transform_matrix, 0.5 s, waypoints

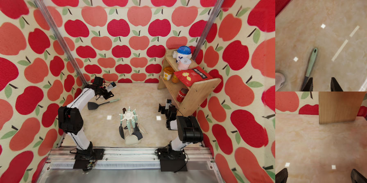R 379 -307 99, 95 3 -32, 3 -100 -2, 91. L 436 177 181, 41 -42 -81, -79 -61 -8, 27. Camera -129 -48 903, 64 -1 -77, -1 -100 0
right matrix: 0.319 0.028 0.947 0.379 -0.006 -0.999 0.031 -0.307 0.948 -0.015 -0.319 0.099; gripper: 0.091
left matrix: 0.458 -0.791 0.405 0.436 -0.673 -0.606 -0.424 0.177 0.581 -0.079 -0.810 0.181; gripper: 0.027

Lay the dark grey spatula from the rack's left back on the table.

right matrix: 0.319 0.028 0.947 0.379 -0.006 -0.999 0.031 -0.307 0.948 -0.015 -0.318 0.099
left matrix: 0.201 -0.876 0.438 0.309 -0.186 -0.473 -0.861 0.125 0.962 0.091 -0.258 0.307; gripper: 0.028
